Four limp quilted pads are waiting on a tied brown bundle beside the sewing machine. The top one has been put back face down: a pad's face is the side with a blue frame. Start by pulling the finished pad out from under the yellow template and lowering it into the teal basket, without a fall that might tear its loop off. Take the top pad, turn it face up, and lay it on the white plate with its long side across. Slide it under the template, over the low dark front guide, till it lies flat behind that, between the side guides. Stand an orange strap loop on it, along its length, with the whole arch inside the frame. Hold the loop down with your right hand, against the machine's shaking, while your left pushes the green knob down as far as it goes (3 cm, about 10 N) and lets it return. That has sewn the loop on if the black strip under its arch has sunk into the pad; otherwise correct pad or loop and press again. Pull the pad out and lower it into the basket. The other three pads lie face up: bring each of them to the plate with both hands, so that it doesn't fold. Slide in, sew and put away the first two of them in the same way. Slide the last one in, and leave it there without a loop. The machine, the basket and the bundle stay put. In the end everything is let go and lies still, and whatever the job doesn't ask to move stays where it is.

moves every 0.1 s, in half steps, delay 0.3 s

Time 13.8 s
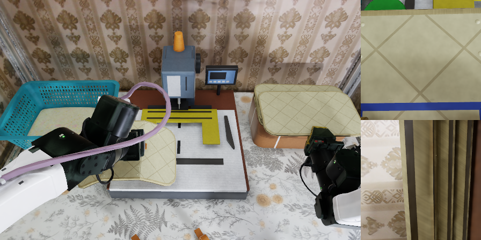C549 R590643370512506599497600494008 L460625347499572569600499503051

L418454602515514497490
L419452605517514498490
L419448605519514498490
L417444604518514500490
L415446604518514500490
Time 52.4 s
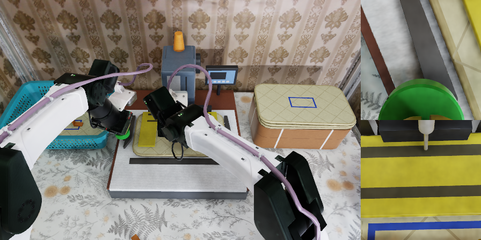C549 R494650379502573569600500496051 L453647372514594532593498464000

R504516499 L505566534
R504516499 L505566532
R502516498 L505566532
R504516499 L504540526
R502516498 L504514517
R502516498 L504514517
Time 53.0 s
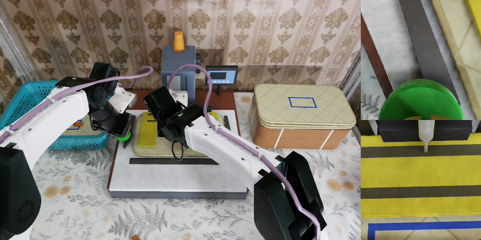C549 R494650379502573569600500496051 L453648372514594532593498464000

R504516499 L504516517
R504516499 L502516519
R502516498 L502518519
R504516499 L502518519
R502516498 L502518517
R502516498 L502518519
R504516499 L502518519
R504516499 L502520519
R502516498 L502518519
R502516498 L502520519
R504516499 L502518519
R504516499 L504518517
R504516499 L503494515
R504516499 L503468513
R502516498 L502444511
R502516498 L501432506
R505516497 L501434496
R502516498 L499438487492500500500
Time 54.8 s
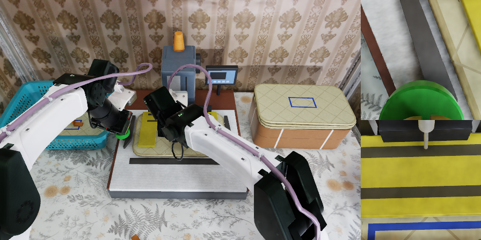C549 R494650379502573569600500496051 L453644372515593534593498464000

R504516499 L498454465489500502500
R504516499 L498472444485500503500
R504506499496500499514 L496502446483500504500
R503496497496500499509 L499500459487500503500
R505496497496500499526 L501496476494500501500
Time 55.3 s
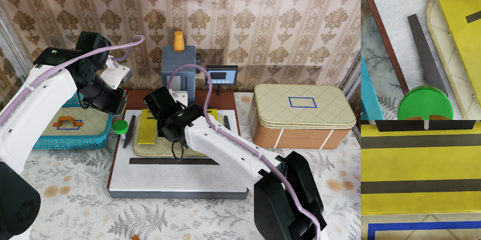C549 R494650379502573569600500496051 L453627373516591539593499464000

R499470494502500498518 L502500482
R498470491502500498511 L502502484
R496470491 L501500486
R496468491 L502498490
R496468491 L502500492
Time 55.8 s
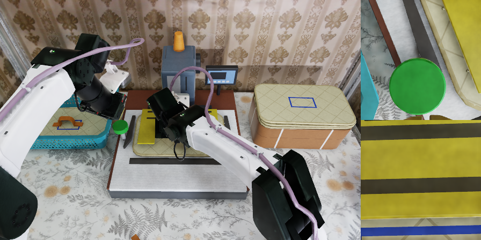C549 R495654380501575566600501497078 L453627369515593535593499464000

R496448483 L501500496
R499428477
R502410462
R504392446508502502500
R516376420510500502500
